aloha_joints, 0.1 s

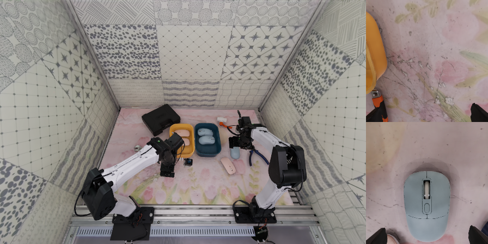R joints 3 101 72 -51 1 7, 354 -285 65, 16 0 -99, -7 -100 -1, 85. L joints -43 83 67 -65 -1 53, 205 118 134, 12 -12 -98, -99 10 -14, 92. Camera -109 63 883, 63 -1 -78, 0 -100 1
[-0.749, 1.440, 1.176, -1.131, -0.019, 0.928, 0.98, 0.055, 1.766, 1.254, -0.887, 0.012, 0.116, 0.91]

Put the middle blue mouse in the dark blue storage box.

[-0.750, 1.366, 1.122, -1.182, -0.027, 0.918, 1.00, 0.055, 1.772, 1.252, -0.892, 0.011, 0.115, 0.90]
